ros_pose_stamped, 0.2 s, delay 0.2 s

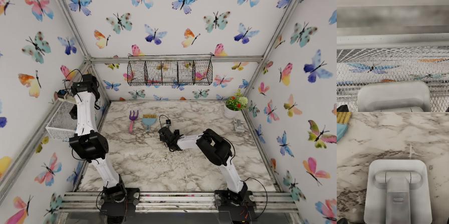R 392 53 26, 79 13 -60, 15 -99 0, 90. L 333 528 323, 4 75 -66, 100 -1 4, 89. Camera -148 28 881, 65 3 -76, 3 -100 -2
right_pose: {position: {x: 0.3921, y: 0.0531, z: 0.0259}, orientation: {x: -0.891, y: -0.069, z: -0.448, w: 0.036}}
right_gripper: {position: 0.0903}
left_pose: {position: {x: 0.3328, y: 0.5284, z: 0.3232}, orientation: {x: -0.644, y: -0.646, z: -0.304, w: 0.275}}
left_gripper: {position: 0.0892}

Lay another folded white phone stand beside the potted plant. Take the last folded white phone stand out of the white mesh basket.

right_pose: {position: {x: 0.4013, y: 0.0506, z: 0.0194}, orientation: {x: -0.890, y: -0.066, z: -0.450, w: 0.036}}
right_gripper: {position: 0.0905}
left_pose: {position: {x: 0.3338, y: 0.5390, z: 0.3133}, orientation: {x: -0.633, y: -0.640, z: -0.301, w: 0.315}}
left_gripper: {position: 0.0898}
